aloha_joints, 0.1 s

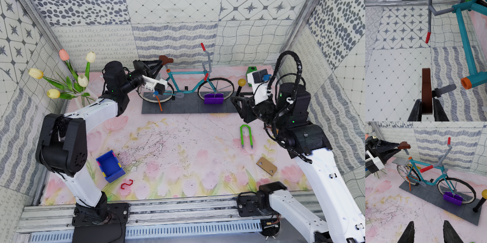R joints 8 48 55 -30 -21 1, 283 -194 320, 78 50 -38, 48 -86 -16, 30. L joints -18 103 67 38 34 92, 486 66 286, 64 -77 1, 2 1 -100, 12. Camera -117 2 858, 51 -2 -86, -5 -100 -1
[-0.306, 1.803, 1.171, 0.656, 0.587, 1.599, 0.13, 0.145, 0.830, 0.957, -0.523, -0.365, 0.010, 0.35]

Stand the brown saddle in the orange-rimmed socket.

[-0.318, 1.795, 1.151, 0.659, 0.541, 1.582, 0.00, 0.145, 0.830, 0.957, -0.523, -0.365, 0.010, 0.34]
